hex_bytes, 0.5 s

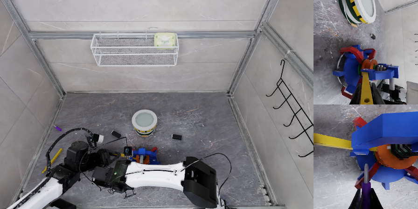R -111 786 279, 3 87 49, 100 -2 -1, 12. L -176 753 346, 75 47 47, 54 -84 -3, 10. Camera 885, 0 76 65, 100 0 0

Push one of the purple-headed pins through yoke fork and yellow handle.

8457FC827807810806FFF800800800800800800FFF
